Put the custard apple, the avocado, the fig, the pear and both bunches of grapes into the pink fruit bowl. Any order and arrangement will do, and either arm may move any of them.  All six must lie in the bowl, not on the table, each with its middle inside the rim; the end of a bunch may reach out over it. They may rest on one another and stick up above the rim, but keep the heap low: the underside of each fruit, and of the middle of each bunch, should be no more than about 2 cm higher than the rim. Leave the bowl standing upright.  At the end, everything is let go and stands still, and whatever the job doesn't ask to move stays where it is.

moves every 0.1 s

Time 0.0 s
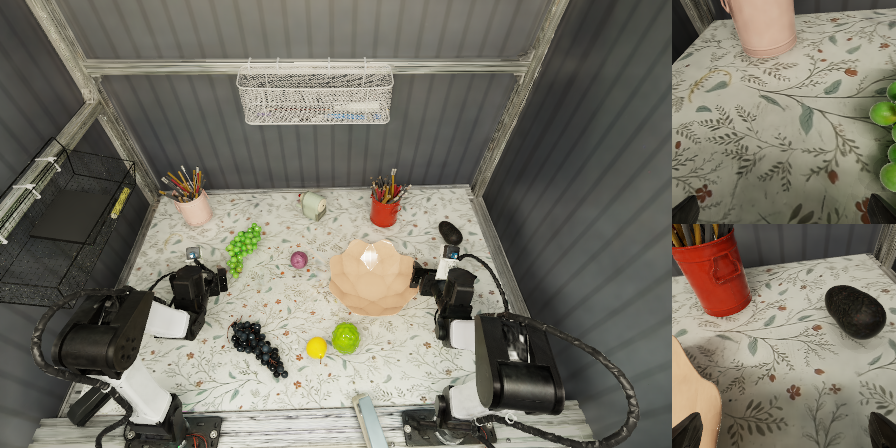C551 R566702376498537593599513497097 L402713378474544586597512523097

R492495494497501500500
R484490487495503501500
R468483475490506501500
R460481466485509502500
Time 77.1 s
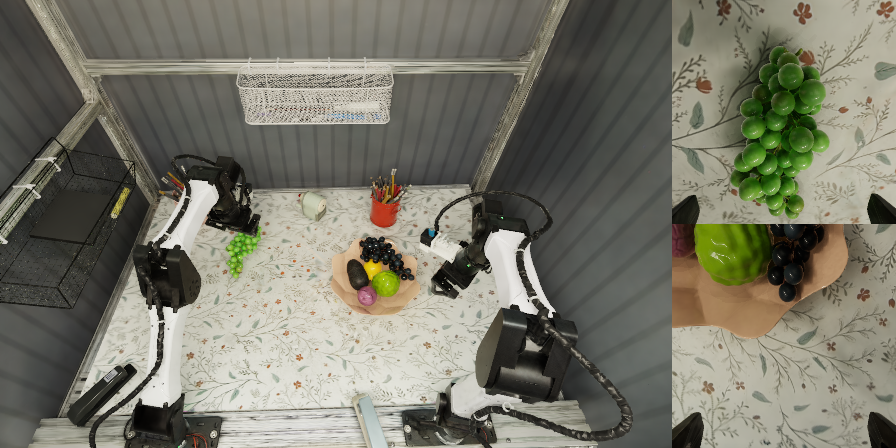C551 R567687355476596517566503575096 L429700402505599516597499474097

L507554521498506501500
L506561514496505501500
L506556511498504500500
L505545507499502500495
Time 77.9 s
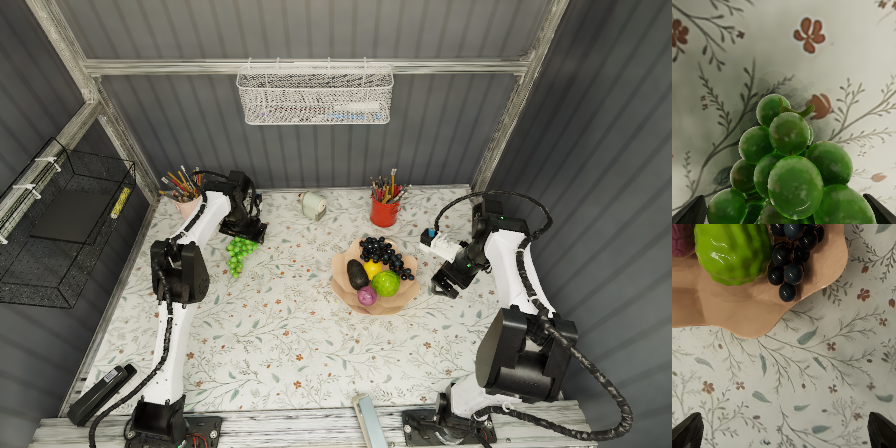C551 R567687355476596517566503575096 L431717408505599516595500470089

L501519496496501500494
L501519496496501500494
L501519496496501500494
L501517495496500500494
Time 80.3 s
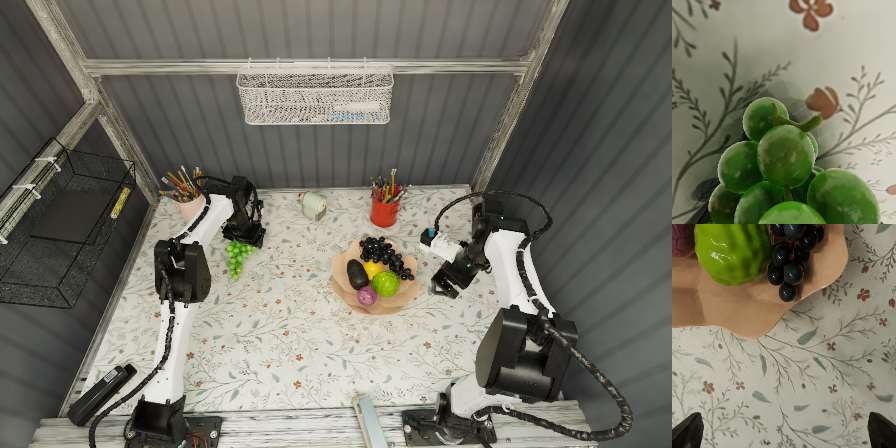C551 R567687355476596517566503575096 L431722405505599510595499470072

L496427479
L495413476505500499500
L495414478507500499500
L495427478505500499500
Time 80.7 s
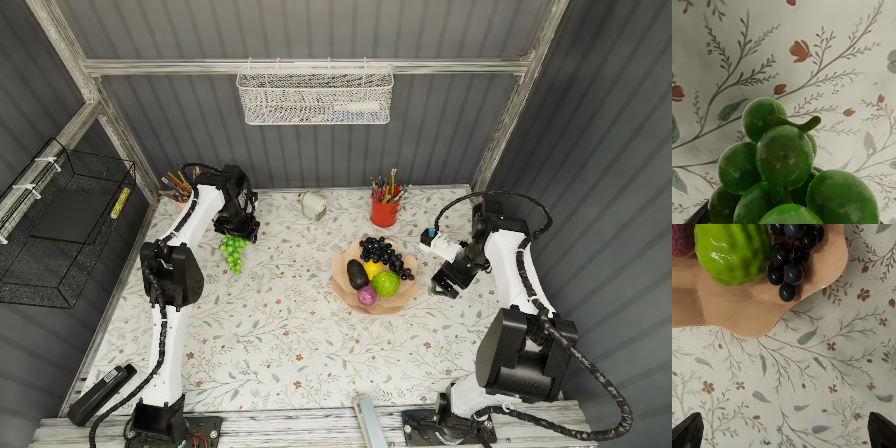C551 R567687355476596517566503575096 L430704400505599511595499470072

L495452482
L495470485
L496476491
L497476495503500500500
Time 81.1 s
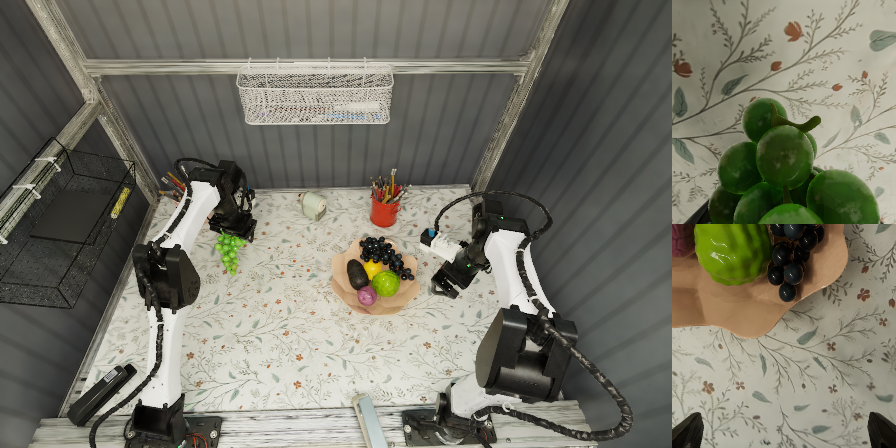C551 R567687355476596517566503575096 L430700396505600509595498470072

L497475497504500500500
L497475498505500500500
L497475498505500500500
L497475498505500500500
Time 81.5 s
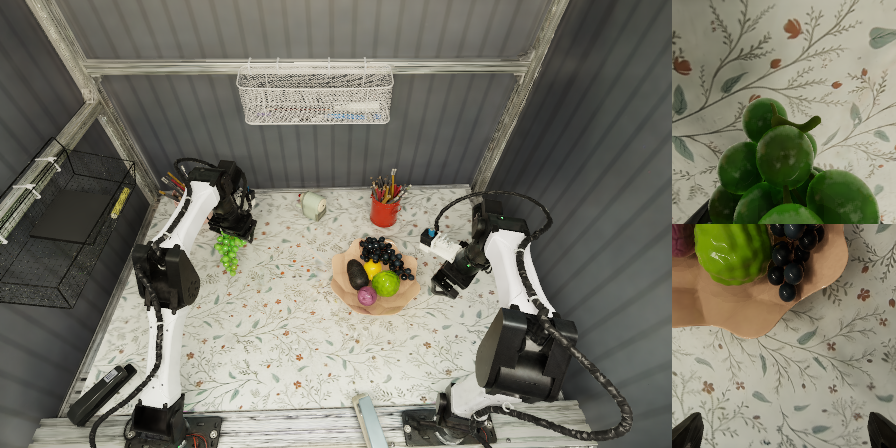C551 R567687355476596517566503575096 L430699396505599509595498469072

L497477499504500500500
L498483499503500500500
L498492500
L499498501
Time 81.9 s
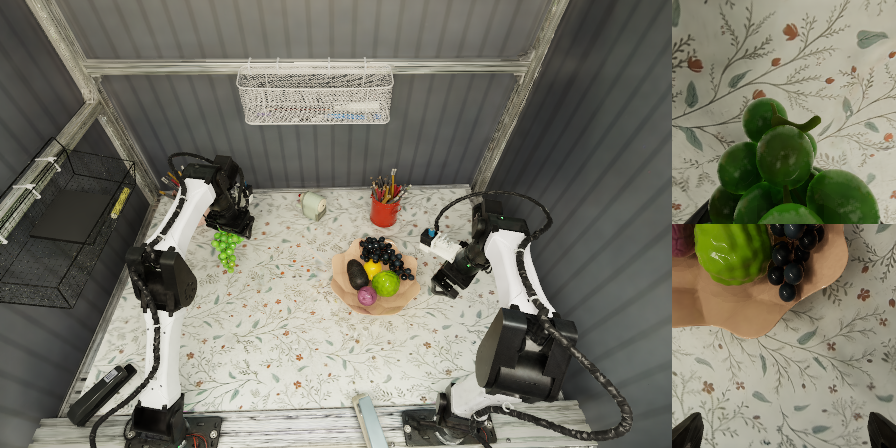C551 R567687355476596517566503575096 L429695395505599511595498469072

L499499502
L500499502
L500499502
L500499502
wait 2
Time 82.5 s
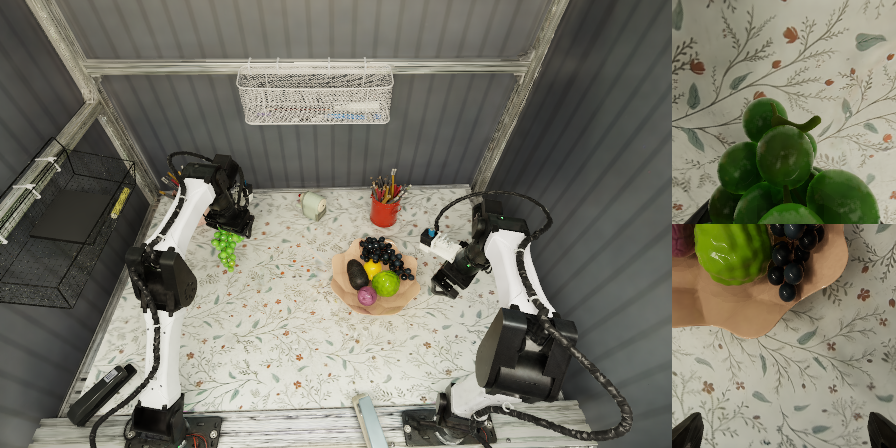C551 R567687355476596517566503575096 L430694395505599512595499469072

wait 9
L510497496500498499500
L519493493501497498500
L535486485501494496500
L549479478501491494500
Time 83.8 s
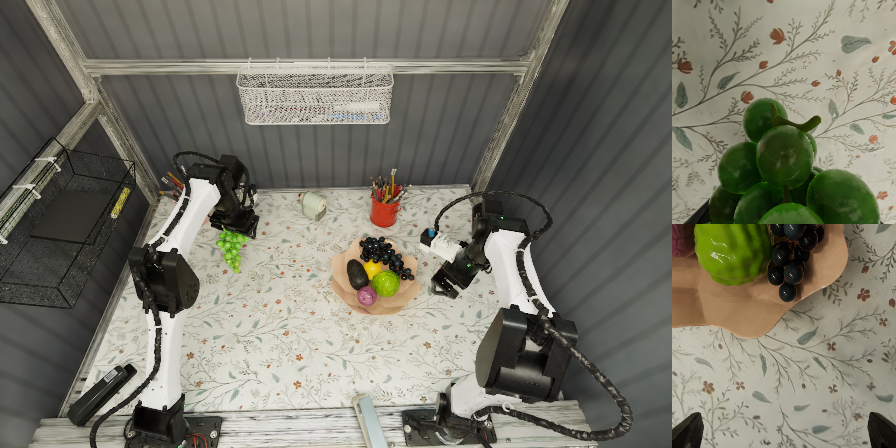C551 R567687355476596517566503575096 L435693393506599513596498471072

L560472473501488492500
L564470471500486491500
L564474469499484490500
L564476469499483489500
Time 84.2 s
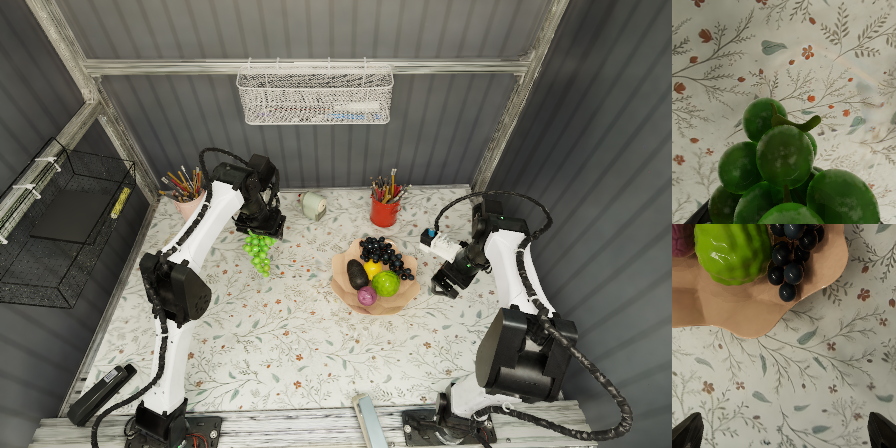C551 R567687355476596517566503575096 L457685385511598515597493478072

L564478469499482488500
L566478470500481488500
L567481471501481487500
L568485471501481487500
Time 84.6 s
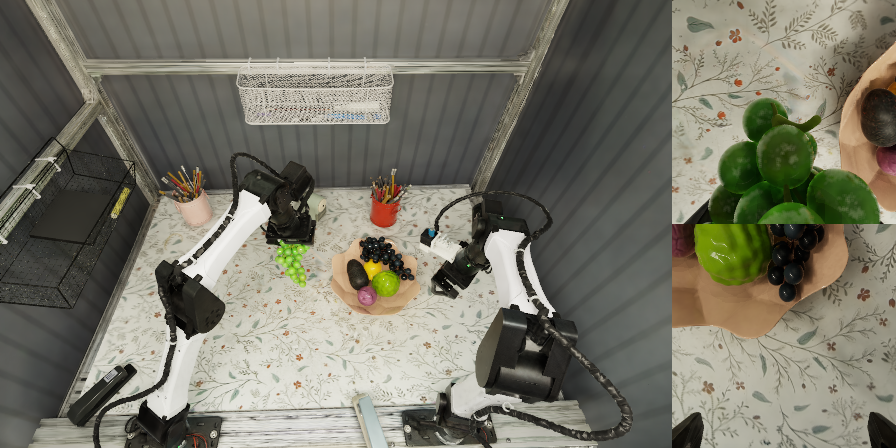C551 R567687355476596517566503575096 L479681375517597517598484491072

L568490472501481486500
L568493475501481486500
L566494479502482485500
L565496481502482485500
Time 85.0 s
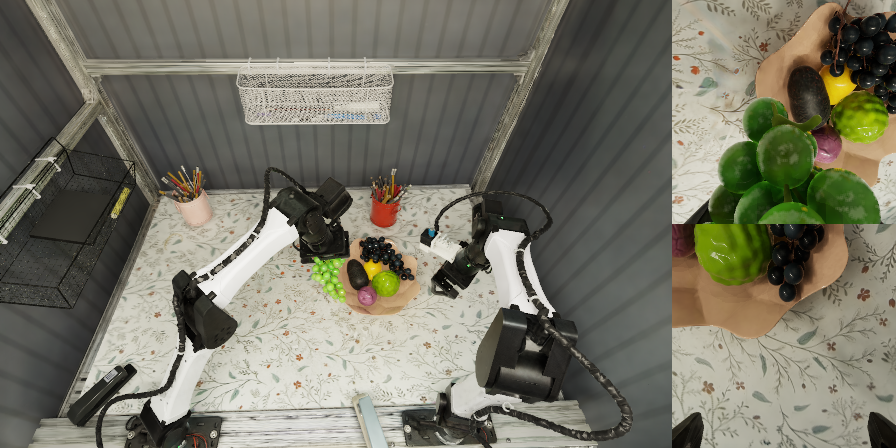C551 R567687355476596517566503575096 L500679364525595519596473503072

L555506488502484488500
L547516494501485491500
L529532508499489496500
L514548519497491502500
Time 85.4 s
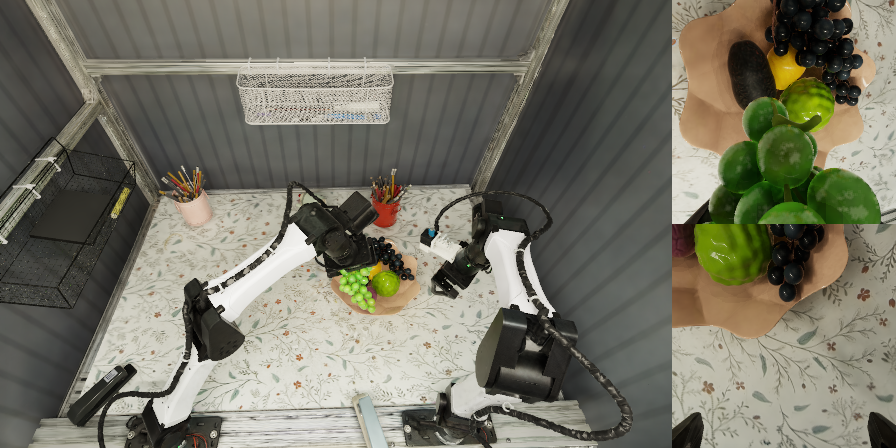C551 R567687355476596517566503575096 L514679358533592523593464511072

L502558530496493505500
L497561534496495505500
L496555533497497503500
L498549530
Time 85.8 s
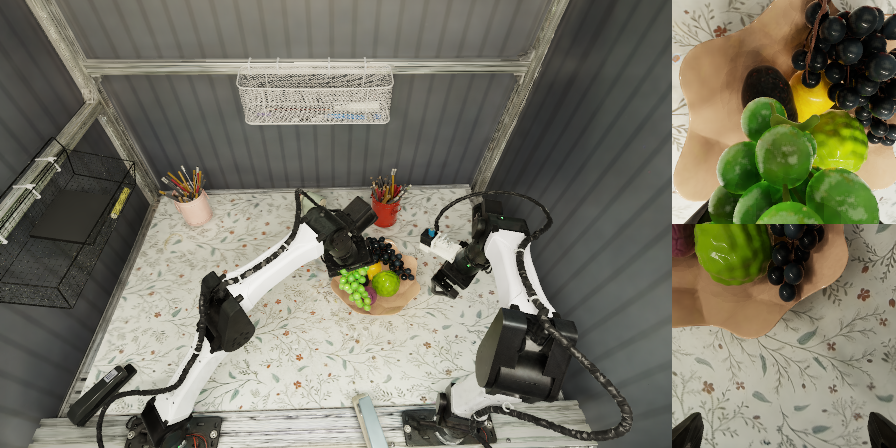C551 R567687355476596517566503575096 L512692367527594522593469518072

L501544521
L503543513
L504535507
L504527505
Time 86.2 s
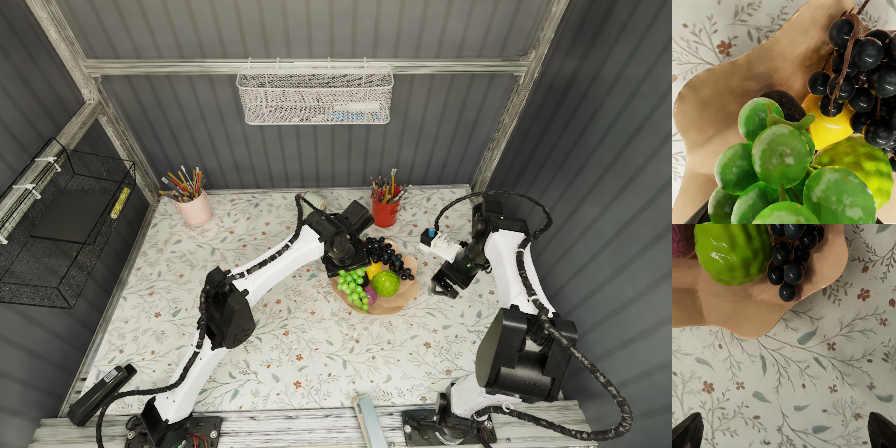C551 R567687355476596517566503575096 L512699370526594522594469518072

L504520505499501500524
L503519505499501501524
L502520503498500501514
L501519502
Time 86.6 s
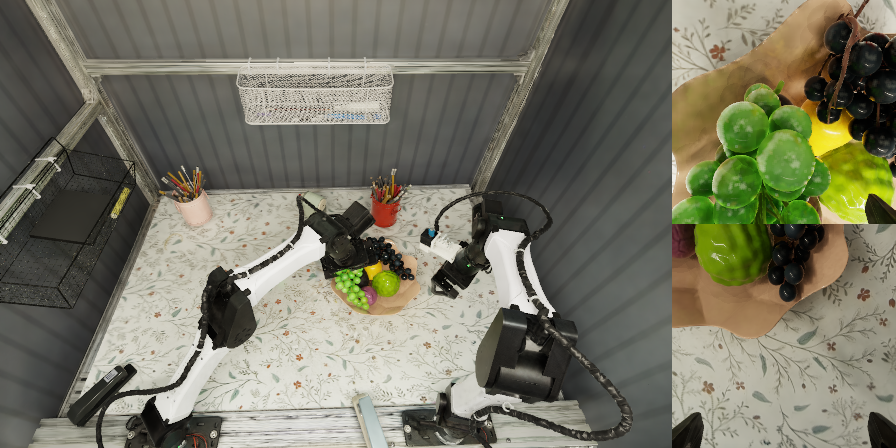C551 R567687355476596517566503575096 L512701371527594522594469517095

L500514501
L499509500
L500505499
L500502499
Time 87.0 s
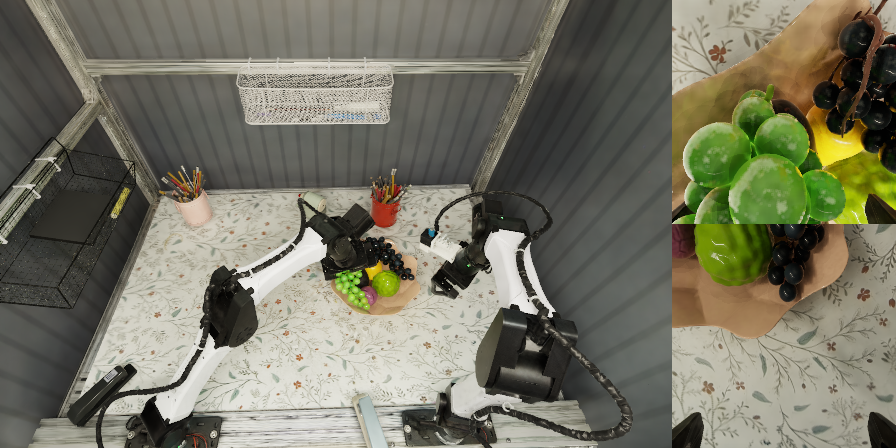C551 R567687355476596517566503575096 L512704372526594522594470518095

hold
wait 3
L498490498
L496481497
L494463495502500499500
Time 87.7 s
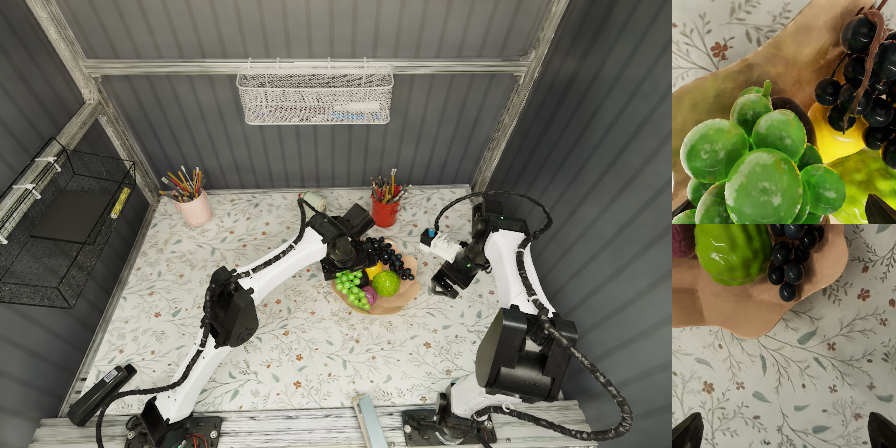C551 R567687355476596517566503575096 L512703371526594521594470518095

L491447494504500497500
L478435491504500498500
L466421488505500498500
L447424489505500502500
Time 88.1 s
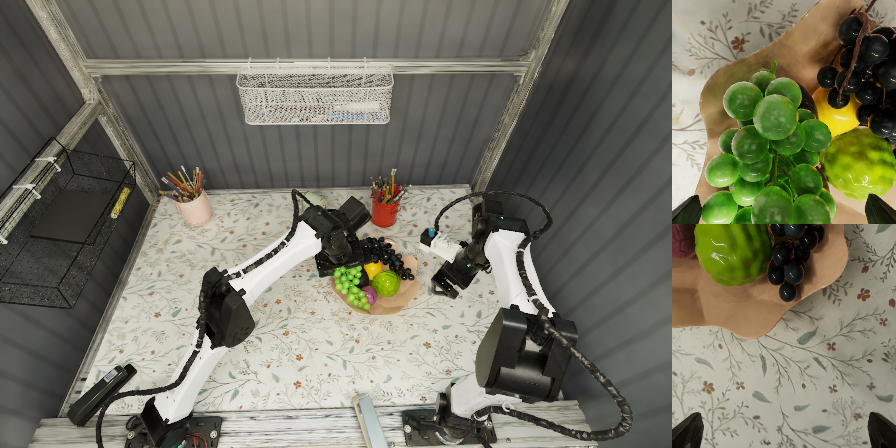C551 R567687355476596517566503575096 L507694369525595520594471518095

L432437490504500505500
L428466489502500508500
L430493488501500509500
L444506490503501508500
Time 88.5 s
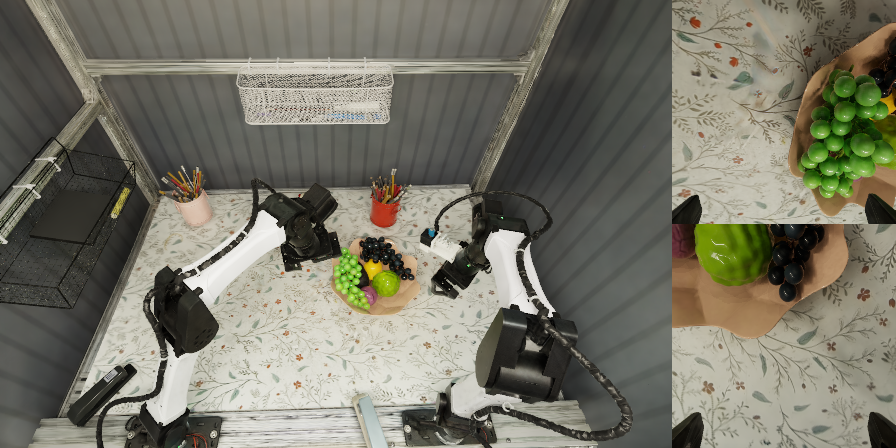C551 R567687355476596517566503575096 L486687365518597517596478520095

L457506494506502505500
L470497501509502502500
L476492503510502500500
L485486506510501499500
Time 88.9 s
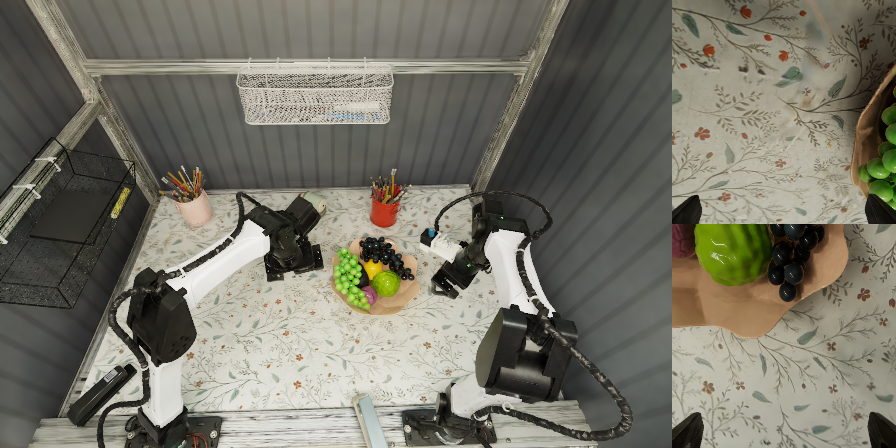C551 R567687355476596517566503575096 L476693362514598517597483519095

L491483505509501499500
L495481505508500499500
L495482503506500500500
L494483501506500500500
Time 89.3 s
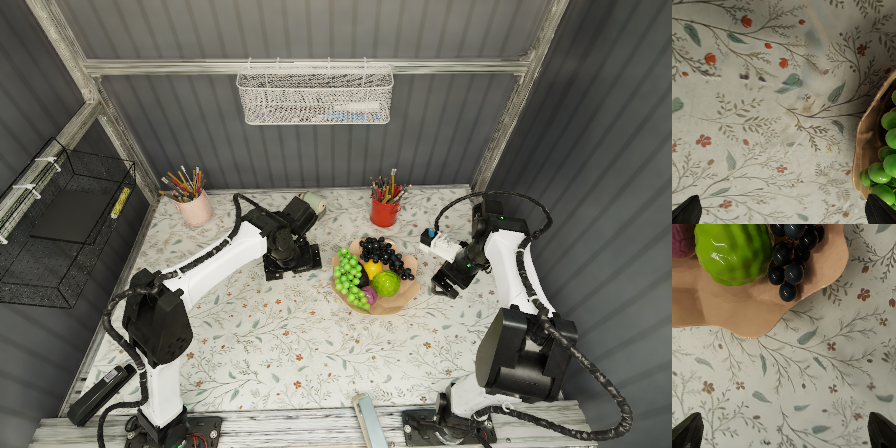C551 R567687355476596517566503575096 L476693363515597519597481518095

L494483501505500500500
L494484500505500500500
L496489501503500500500
L497497500
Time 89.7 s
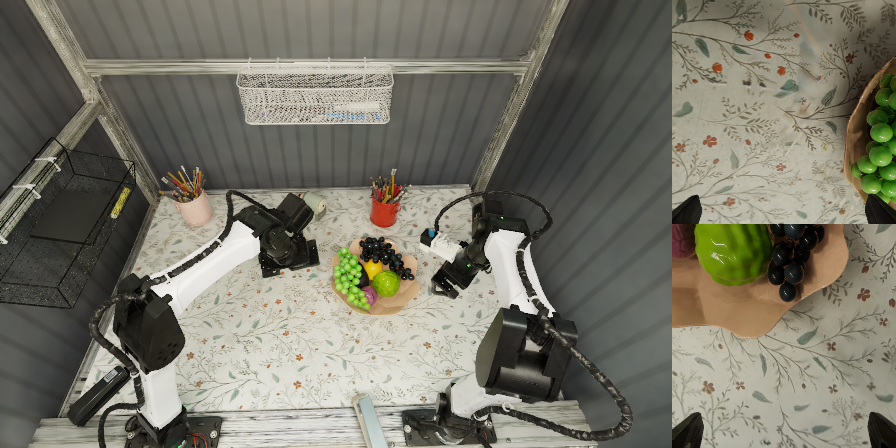C551 R567687355476596517566503575096 L475688364516596524596480517095

L498503500
L499504500
L499504499
L500504499
L500504499
L500503499
L500503499
L500503499
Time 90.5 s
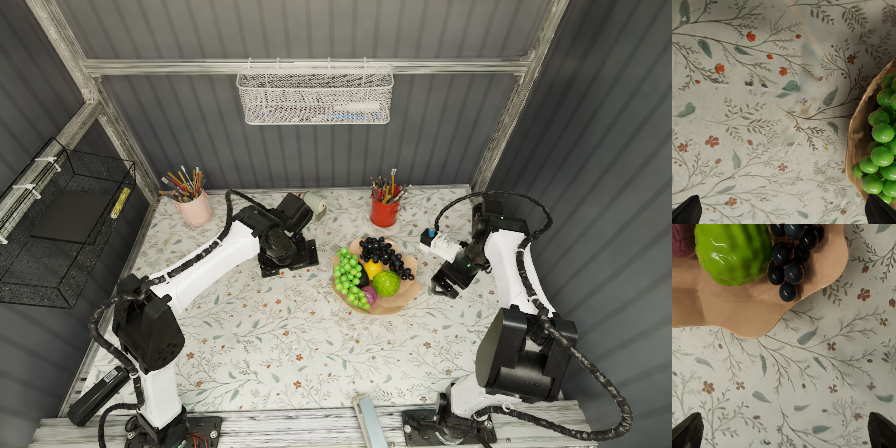C551 R567687355476596517566503575096 L475688364515596524597480517095

L500503500
L501503500
L501503500
L501503500
L501503500
L501503500
L501502500
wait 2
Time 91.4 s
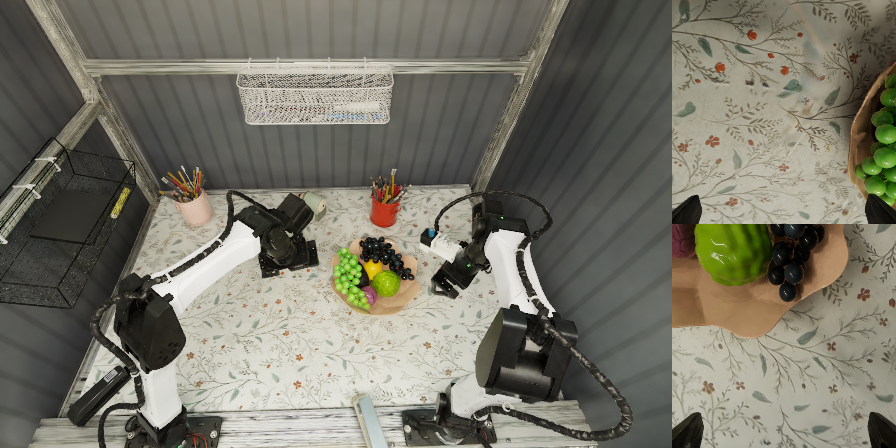C551 R567687355476596517566503575096 L475688364515596523597481517095

hold
hold
hold
hold
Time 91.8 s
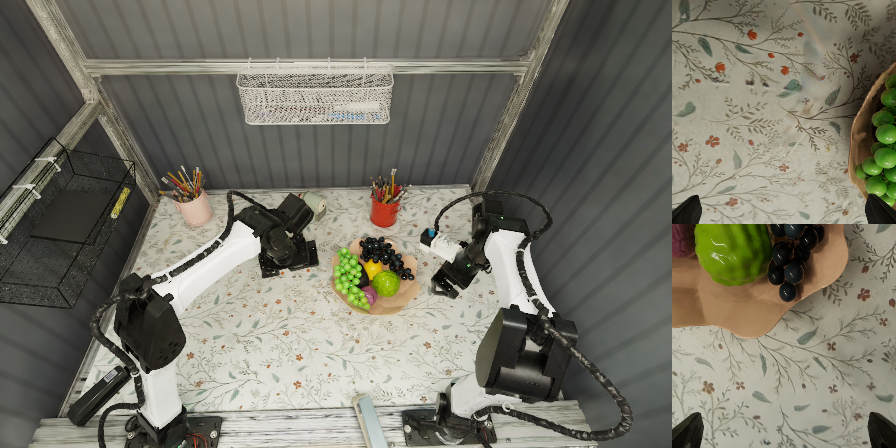C551 R567687355476596517566503575096 L475689363515596523597481517095

hold
hold
hold
hold
